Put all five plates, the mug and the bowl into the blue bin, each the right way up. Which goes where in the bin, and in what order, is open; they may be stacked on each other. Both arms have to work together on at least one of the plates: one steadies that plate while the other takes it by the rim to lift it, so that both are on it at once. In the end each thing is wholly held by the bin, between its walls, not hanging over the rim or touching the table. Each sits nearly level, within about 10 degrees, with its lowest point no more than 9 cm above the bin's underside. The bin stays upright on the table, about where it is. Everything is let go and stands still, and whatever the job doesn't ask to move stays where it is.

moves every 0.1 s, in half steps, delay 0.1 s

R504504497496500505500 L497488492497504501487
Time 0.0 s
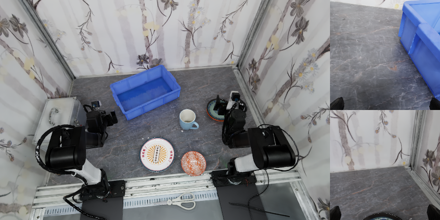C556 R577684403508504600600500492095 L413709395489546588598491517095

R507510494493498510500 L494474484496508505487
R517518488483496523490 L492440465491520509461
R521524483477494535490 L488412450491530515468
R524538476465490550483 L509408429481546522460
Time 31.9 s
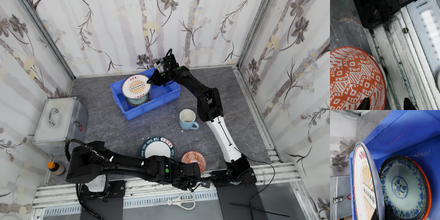C556 R470699439416553513554582520006 L526709308546587521475535410038

R503558495505494494495 L513542510
R501558498504496495495 L507536508
R500554500 L499534506496500503462
R502550501 L496532505496500505462
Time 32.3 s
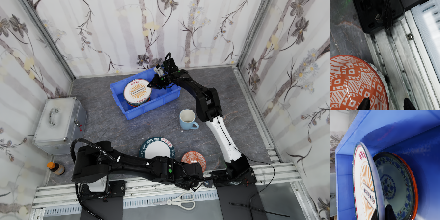C556 R470707438417555511556580524006 L529712309548585521476536410017

R503542499 L493532506497500505484
R503532499 L491532505497498507500
R503522499500502500514 L491532505497498507500
R503518499 L491532505497498507500
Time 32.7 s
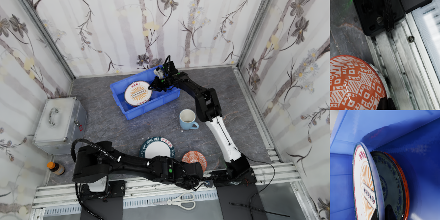C556 R470711438417555511556579524007 L530712310549585521476536410003

R503514499 L488530501497500507498
R504510497499502497490 L485530499498500510498
R504512497497502496490 L481530498498500510498
R504510495497502496495 L478530499497500512498
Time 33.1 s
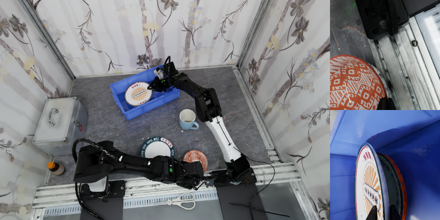C556 R470711439417554512555579525011 L531712310550584521477536410003

R504506497 L478528499497500512498
R504504497 L477528498497500512498
R500494500 L477528498497500512498
R500494500500500500508 L478522499497500512498
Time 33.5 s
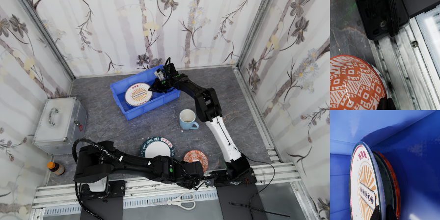C556 R471714438418556511557579523007 L532712310550584521477536410003

R500498500501500498508 L478514499497500512498
R500508500503500495509 L475494501497500512498
R500518500504500491505 L472474502497500512498
R498520499505500489500 L466450506497500512498
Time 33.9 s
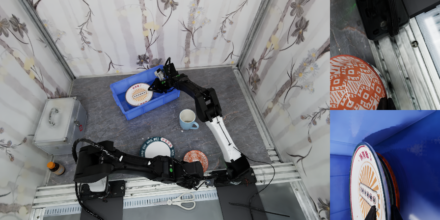C556 R471714439418557513558578523019 L531712310550584520476536410003

R497522496505498489500 L461428508499500511498
R495520496504498491500 L466420506499500506498
R494516495503496495500 L480412504
R494514495 L503416504503502488498
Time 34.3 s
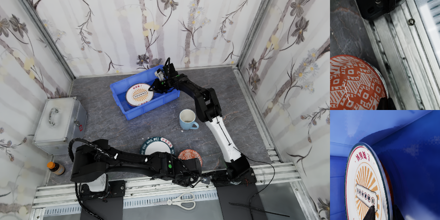C556 R472715439421559514561576525019 L523710311538591518473530408003

R494512495 L516420503506502483498
R494512495 L522426504505502480498
R494512495 L527428504505502480498
R494512495 L529428505506500478498
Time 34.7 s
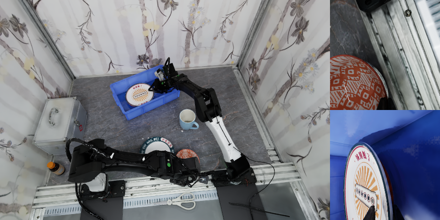C556 R472715439421559514561575525019 L522709311537591518472529408003

R495512496 L531426506506500478498
R496510494 L529434505506500478498
R498506495 L518454504505500485498
L507482503503500493498
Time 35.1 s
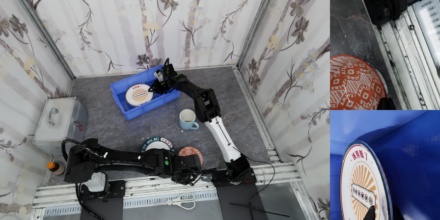C556 R471717438421560513561575526019 L525700311545587519475532409003

L504502502
L504506502
L504506502
L504506502
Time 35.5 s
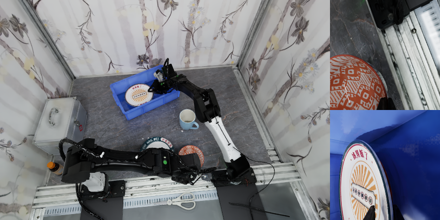C556 R471717438421560513561575526019 L525699312545587520475533409003

L502506501
L500508500
L498508499
L498508499
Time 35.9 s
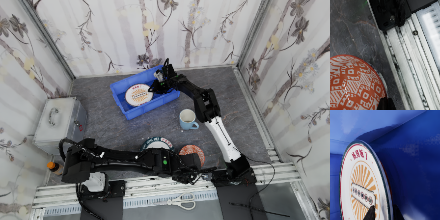C556 R471717438421560513561575526019 L526699312547586520476534409003

L496510498
L496510500
L496510500
L496510500
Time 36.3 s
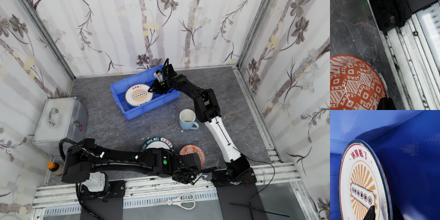C556 R471717438421560513561575526019 L526699312547586520476534409003

L496510498
R499496502 L496508498
R501496503 L498506499
R499496502
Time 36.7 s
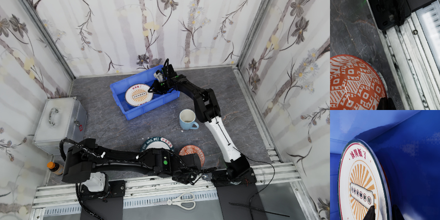C556 R471718438421560513561575526019 L526700312546587520475534409003

R499496502
R499496502
R503496504 L490492502
R505494504 L481484507
R510494507 L459464516
R514494507 L438444524500498500498
R524490511 L408428536498494499498
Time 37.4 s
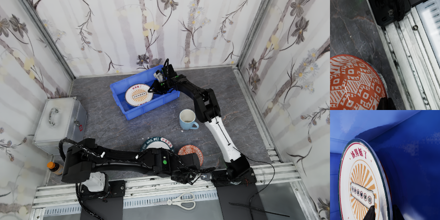C556 R471717438421560512561575526019 L522699314544587521476534409003

R531490514 L388426540498490499498
R531482514 L367446543497486501498
R526474510 L354468546496482505498
R517450506500502500500 L350484547495478506498
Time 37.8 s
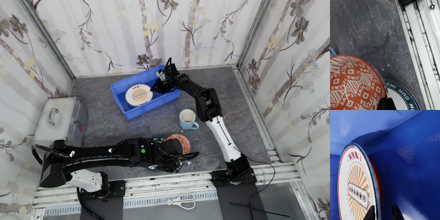C556 R475717440421560513561575525019 L505688324545585527486536408003

R510426502501502503500 L353488546495478506498
R508392497500506504505 L356488543494478504498
R510354494499512506505 L359488542494478504498
R516326476503516508508 L360490540492480503498
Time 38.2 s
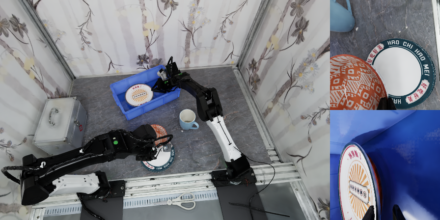C556 R476713439421561512562576522023 L481685335539585535504537407003

R520318458506518507506 L364492535492484503498
R531356424505518504506 L367494533492486503498
R538398410506518501500 L374494529493490501498
R539450384504516500500 L381492528492492498498
